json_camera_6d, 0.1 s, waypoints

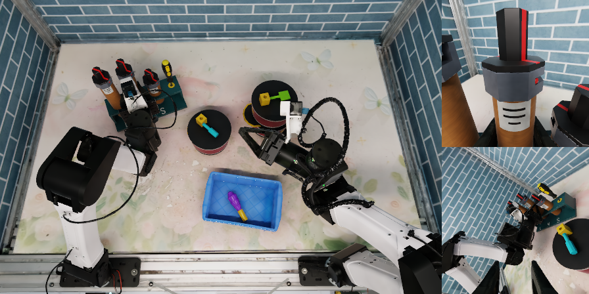R 57 -35 688, -85 -48 21, 29 -9 95, 34. L -254 -169 861, -36 -86 37, 93 -34 13, 38. Camera 845, -1 -37 -93
{"right": {"position": [0.057, -0.035, 0.688], "rotation": [0.439, -0.871, -0.219, 0.291, -0.093, 0.952], "gripper": 0.034}, "left": {"position": [-0.254, -0.169, 0.861], "rotation": [-0.010, -0.389, -0.921, 0.931, -0.339, 0.133], "gripper": 0.038}}

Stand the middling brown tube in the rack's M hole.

{"right": {"position": [0.057, -0.034, 0.687], "rotation": [0.436, -0.874, -0.215, 0.287, -0.091, 0.954], "gripper": 0.034}, "left": {"position": [-0.252, -0.165, 0.861], "rotation": [-0.011, -0.388, -0.922, 0.925, -0.353, 0.137], "gripper": 0.035}}
